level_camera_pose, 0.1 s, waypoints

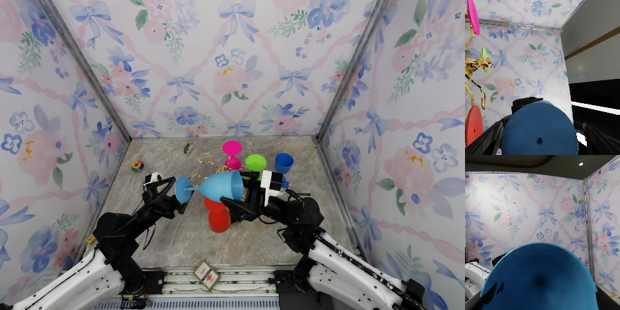R -12 444 262, -88 -41 25, 24 7 97, 80. L -154 494 291, 77 -39 51, -37 -92 -15, 87. Camera 879, -1 77 64, 100 1 0
R497611315412459525524507597080 L462624323577461551463408485087

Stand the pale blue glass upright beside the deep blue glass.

R507608315412459525524508597068 L457629320577461551463408486088
